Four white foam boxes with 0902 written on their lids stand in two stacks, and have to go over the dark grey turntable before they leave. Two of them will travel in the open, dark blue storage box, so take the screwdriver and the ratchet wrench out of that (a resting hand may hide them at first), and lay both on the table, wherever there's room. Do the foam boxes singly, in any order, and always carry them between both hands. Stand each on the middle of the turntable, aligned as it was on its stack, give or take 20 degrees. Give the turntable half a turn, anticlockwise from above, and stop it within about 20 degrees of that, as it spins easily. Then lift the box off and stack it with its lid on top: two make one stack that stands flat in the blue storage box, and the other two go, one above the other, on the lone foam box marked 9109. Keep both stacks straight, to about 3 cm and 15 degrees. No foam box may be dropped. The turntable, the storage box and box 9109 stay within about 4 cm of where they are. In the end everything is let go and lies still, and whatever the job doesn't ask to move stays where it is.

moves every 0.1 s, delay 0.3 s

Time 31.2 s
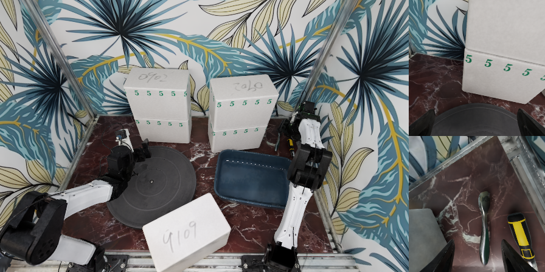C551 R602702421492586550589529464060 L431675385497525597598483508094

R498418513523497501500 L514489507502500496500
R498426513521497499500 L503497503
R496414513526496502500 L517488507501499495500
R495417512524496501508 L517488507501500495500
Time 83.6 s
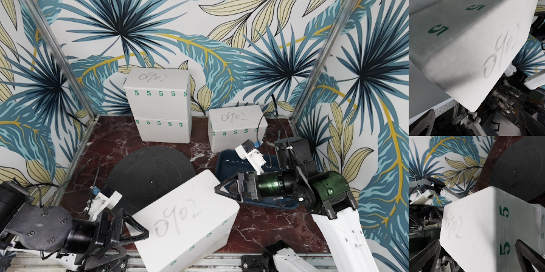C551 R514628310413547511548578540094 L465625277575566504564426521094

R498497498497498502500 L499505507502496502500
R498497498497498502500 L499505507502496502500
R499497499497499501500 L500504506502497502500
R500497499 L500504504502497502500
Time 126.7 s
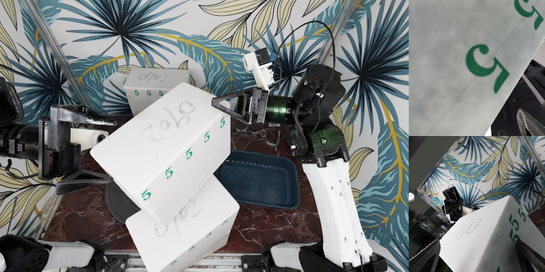C551 R505574332401496510505566575094 L463575301599511492513426566095

R509495437504489497500 L516495526512497499500
R510495432503488497500 L518494525513497498500
R511495428503488497500 L520494525514497497500
R509499428503485497500 L521498526515496497500
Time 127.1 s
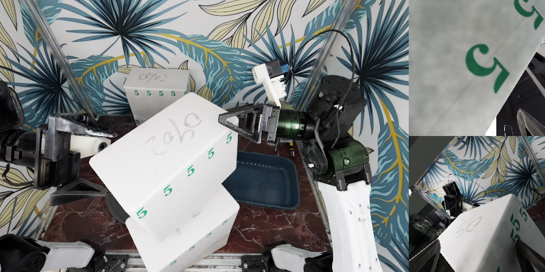C551 R509574322401500513510565575094 L464574295598511484519426564095

R508504429503482497500 L522501528517494497500
R504513440502480497500 L522510535517492498500
R501518451502479498500 L522517542517489499500
R499518462502478500500 L522519547516487499500
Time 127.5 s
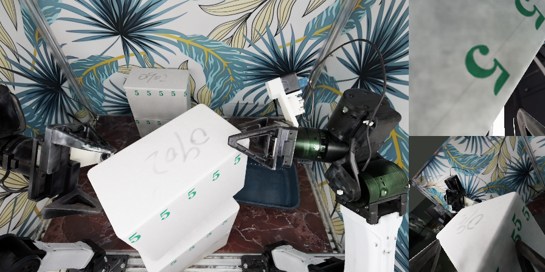C551 R513574309401504516515562577094 L465575287596510472526425561095

R497517469501478501500 L521518549517486498500
R496511471501478502500 L521513549518487497500
R496506470501478504500 L520509547518487497500
R496504473497480504500 L519507545516488498500
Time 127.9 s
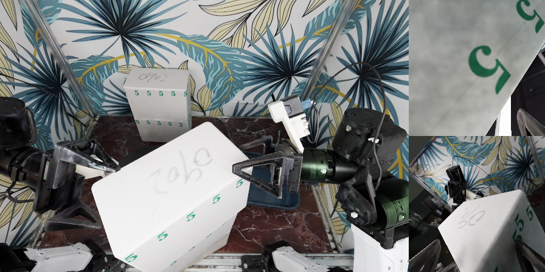C551 R514581302402510514517560578094 L465581284594513468531427561095

R496505477493483503500 L518508543513488500500
R496504490492489502500 L514507532508492501500
R495506500491494500500 L511507524504495501500
R495506503491495500500 L510507521503495501500
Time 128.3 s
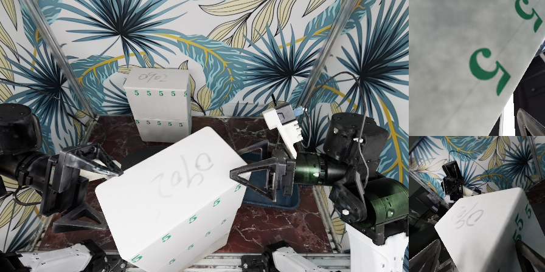C551 R514586303402513513519559579094 L465584284594513468530425559095

R498503505493497501500 L506504515501496501500
R500500506494498502500 L503501510500497500500
R500498508495499502500 L500498506500498500500
R500497509496499502500 L498496502499499499500
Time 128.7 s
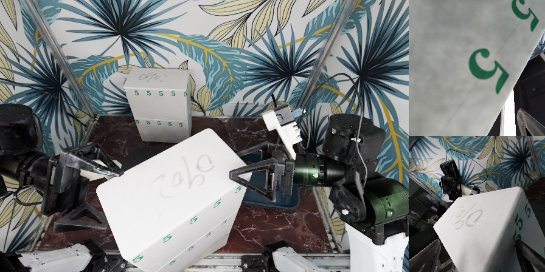C551 R514587303402515514520561577094 L465585285594513468530425558095

R500499511496501501500 L497494499
R500501513495501501500 L497494498499501498500
R499503513494501500500 L498494499
R502500514495502501500 L497492498500501497500
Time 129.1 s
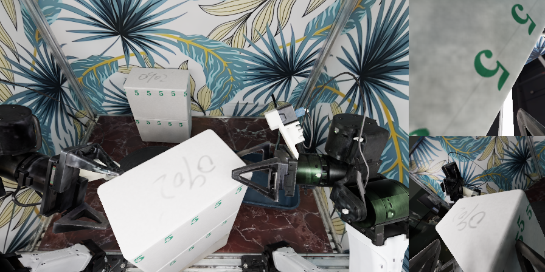C551 R515586303402513514519561577094 L465585285595514470530426560095

R504496515495503502500 L495490496500501497500
R503498513495502502500 L496490497501501497500
R501501510494500501500 L498492499501502497500
R499503508494499501500 L501496502501502498500
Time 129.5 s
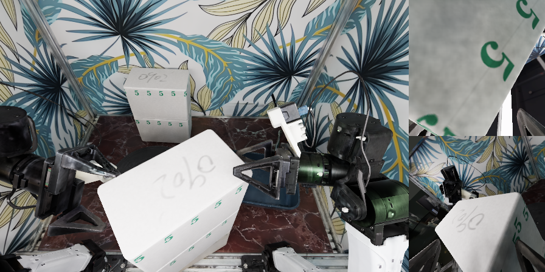C551 R516585304402512517521561577094 L464584284595513471529427562095

R499504509494499501500 L502497504
R499504510494499500500 L502497504
R499505510494499500500 L502497504
R499505510495500500500 L502497504
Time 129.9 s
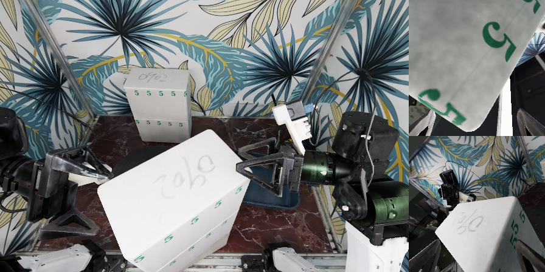C551 R517583304402511519521561577094 L462583282595512471528427562095

R499504507496500500500 L503498504
R500502502 L502498503
L501498502
hold
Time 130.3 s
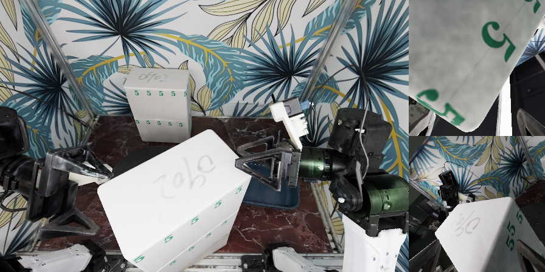C551 R517584307402511517521564574094 L462582282595512470529427562095

hold
hold
hold
hold
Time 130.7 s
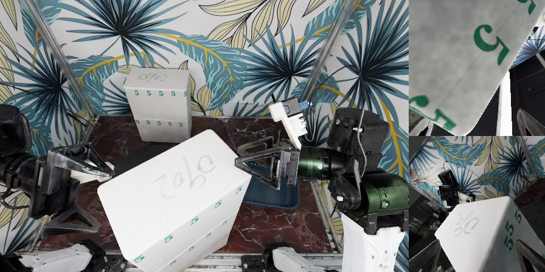C551 R517585307402511517521565573094 L463582283595511470528426561095

R502492502501501502500 L495487496500500497500
R505484504502502504500 L490475492501500494500
R506482518503504503500 L488464490507499491500
R506483529504506501500 L488460487513498489500
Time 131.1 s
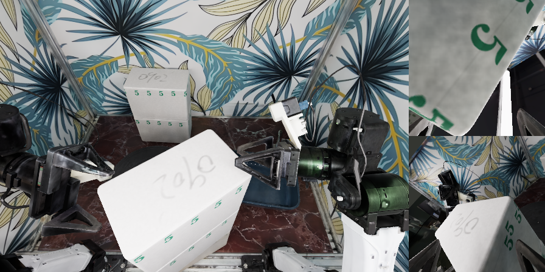C551 R517585307402511518521565573094 L463582283595511470528425560095

R501491538503505499500 L492461495517497490500
R498499543502504498500 L497464505519494491500
R496503544502504498500 L501469519521492492500
R495503544504505497500 L505476532520490493500
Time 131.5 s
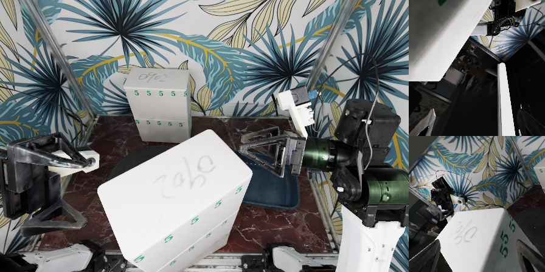C551 R519580313403509523523564573094 L459571281597504474517416552095

R494504544504506497500 L507485544518488494500
R493504542505506497500 L507490549519487494500
R495502532505505497500 L504493538516489496500
R494503532504505498500 L502496538517487497500
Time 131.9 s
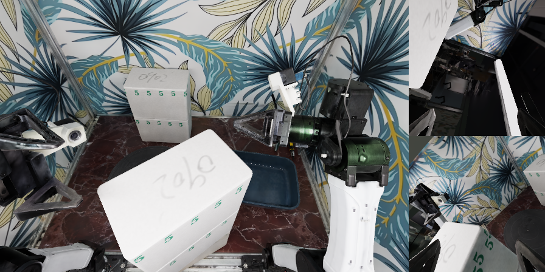C551 R518582328404511525526566570094 L459561285598500483506405532095

R494504533504505498500 L500498538518486497500
R492504534505505498500 L500502543516485498500
R492506537504505497500 L499506548515484499500
R491508539503505497500 L497507549515484500500
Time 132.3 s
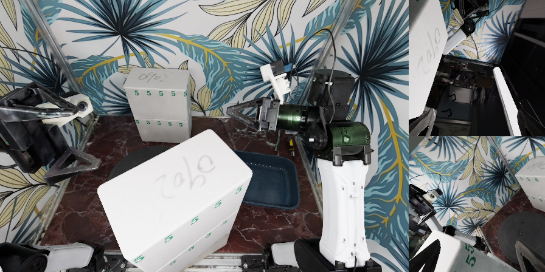C551 R516584338405513527529566570094 L460560298600499492501402518095

R491508538503506497500 L496510552515483501500
R494503526504505498500 L497508541511487501500
R494501524505505498500 L496509540510487502500
R493501526505505499500 L494510542510487502500
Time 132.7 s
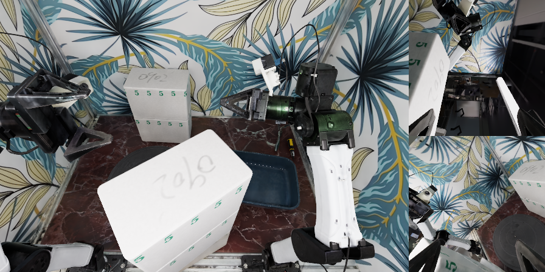C551 R513588349406515529532565569094 L460562311600499505499400505095

R491504532505505499500 L492512545511486503500
R493503527504504499500 L494511537508489502500
R493505528503504499500 L492512539507490503500
R492505528503504498500 L490512541508489504500
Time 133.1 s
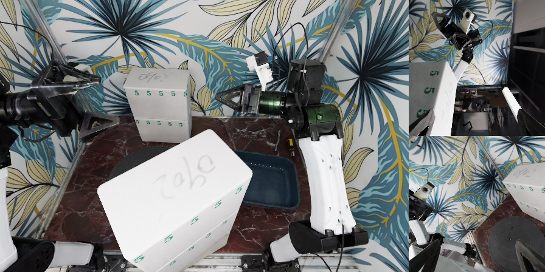C551 R512590356407517532535564568094 L459565323599500515501400495095

R490505530504505498500 L488513546510488504500
R492502524505504499500 L491511536507490503500
R492503524505505499500 L490512534508491504500
R492504527505505499500 L487512536509491504500
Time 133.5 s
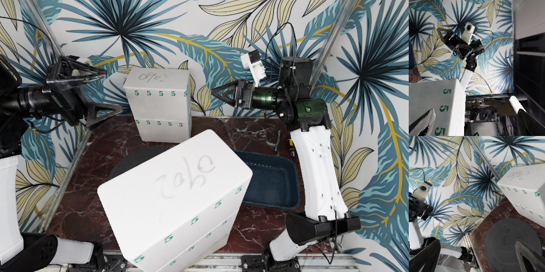C551 R510593364408518534537565567094 L456569335597502523504401489095

R489508532504505499500 L485514543510490505500
R491507527503504499500 L488512536507492504500
R491506527503505499500 L488514536507492504500
R491503526504505499500 L485514536508492505500
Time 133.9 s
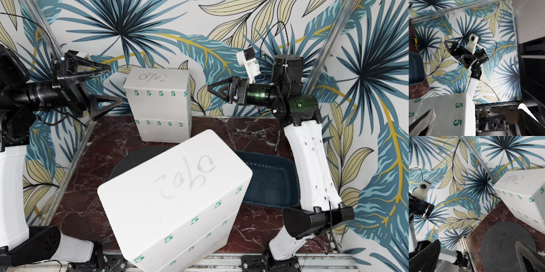C551 R508595371409518537540563567094 L453572345595503531509402483095

R490502528506505499500 L482515540510491505500
R492501523505504500500 L486513533507493504500
R492504525504504500500 L486514534508493504500
R491504526504505500500 L484514535509493505500
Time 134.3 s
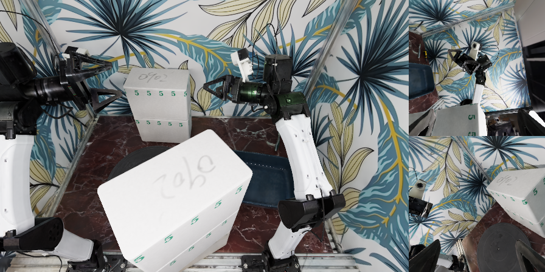C551 R505600378410520539542563565094 L449577356593505536514403478095

R489506530505505500500 L480516541510492506500
R490504524505504500500 L484513533507493505500
R491504525505505500500 L484513533507493505500
R491502525505505500500 L483511531510493506500
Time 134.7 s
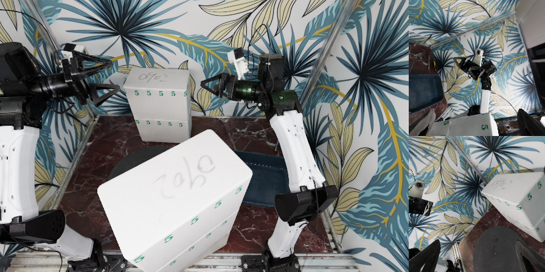C551 R503603385411520541544563564094 L444581365591505542519406472095

R489503528506505500500 L479510534512493506500
R491502523505504500500 L484508528510494505500
R490505523504505500500 L483511530509494505500
R490504524505505500500 L482512531509494506500
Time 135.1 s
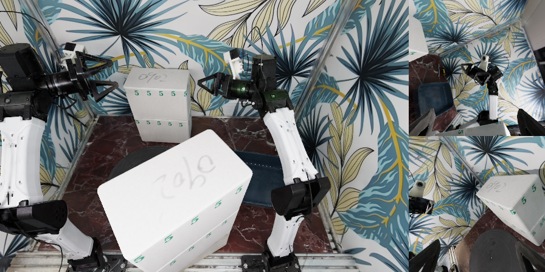C551 R501607392412521543546563563094 L439586375588507547524408468095

R488504527506505500500 L478515536510493506500
R490502523505505500500 L482513531508494505500
R491505524504505500500 L482515531508494505500
R490505524505505500500 L482515532509494506500
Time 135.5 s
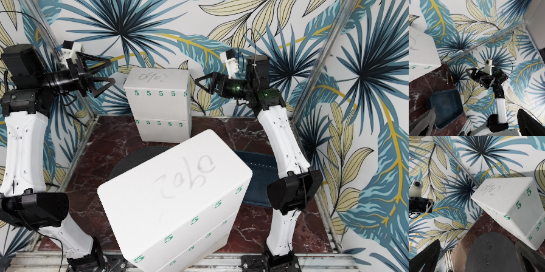C551 R499611398413521545548562562094 L433590384586507550529412463095

R488506527506505501500 L478518537510493507500
R489505522505505501500 L482515531508494506500
R489506523505505501500 L482516532508494506500
R489505524505505501500 L482515531509494506500
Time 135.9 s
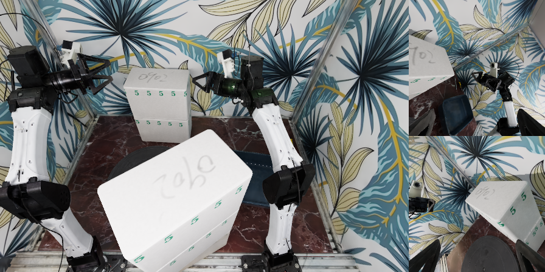C551 R497614404415521548550561561094 L428596393584507554534416458095

R488507527505506501500 L480517535511494507500
R489505523505505501500 L483515529509495506500
R488507522504505501500 L486518531508495506500
R487506523505505501500 L489519532509495506500
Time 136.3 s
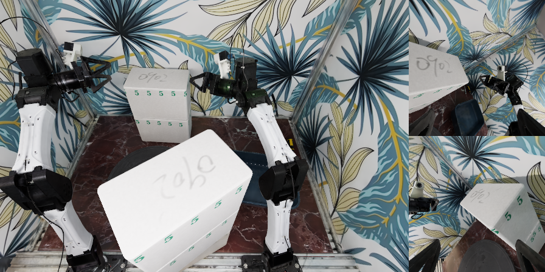C551 R495618410416520550551561561094 L423602402582508557539420455095

R486507525506506501500 L489521536510495507500
R488506521505505501500 L492518530509496506500
R488510520504505501500 L495522530507496505500
R487511521504505501500 L498524530506497505500
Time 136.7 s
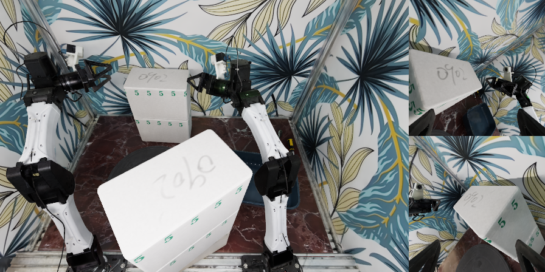C551 R492623416417520553553561560094 L418609411580508560544425451095

R485513523504505501500 L500528533506497505500
R486511520504504501500 L500527530505497504500
R485513518504504501500 L505530529504497504500
R485513516504504501500 L512529529505498505500
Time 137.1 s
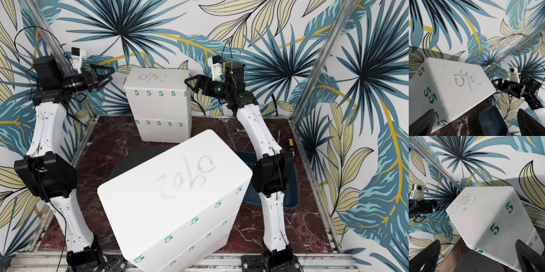C551 R489628421419520555554561558094 L416616419578508562548429448095

R484512517504504501500 L515532530506499505500
R485511515504504501500 L514530528505499505500
R486512512503503500500 L513528521503499504500
R488509508503503500500 L513521513503499504500
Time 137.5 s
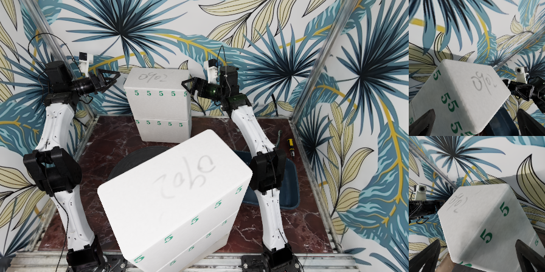C551 R486634426420520556555561557094 L416626427578509562551433447095

R488508506503502499500 L514515508503500504500
R488509505503502499500 L512514507502500503500
R491504503503501499500 L510506503
R493499501504501499500 L506500501501499501500
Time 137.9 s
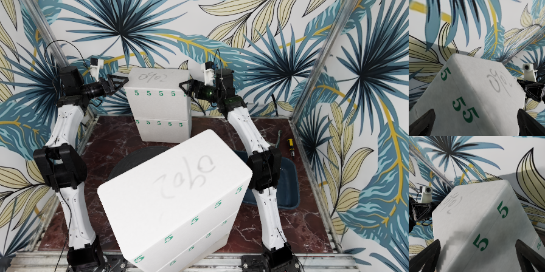C551 R483637428420520557555561557094 L420634432578511562552435445094

R495494499505500499500 L505495499501500500500
R496489498506500499500 L506489496502500500500
R496489498506500499500 L506489496
R497490498506500500500 L506490497
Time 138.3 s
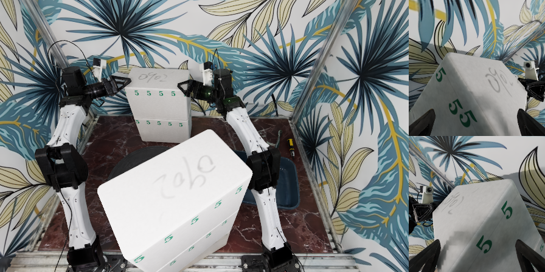C551 R482637428420520557555561557094 L422635432579511561553437443094

R497490498505500500500 L506490496
R496490499505500500500 L506490496
R497490498505500499500 L506490496
R496490498505500499500 L506490496
